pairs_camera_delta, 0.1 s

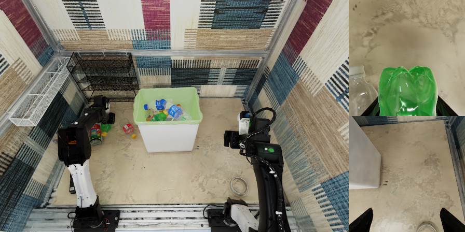R 267 90 743, -4 -7 100, 100 6 5, 89. L -422 22 1074, -16 16 97, 99 8 15, 63. Camera 914, 0 -61 -79

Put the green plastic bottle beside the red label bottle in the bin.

R: position x=+25 y=+10 z=+4 rotation rx=+2.0 ry=+7.1 rz=+2.7 grip=+1 | L: position x=+23 y=-33 z=-72 rotation rx=+4.8 ry=+4.8 rz=-2.2 grip=-33
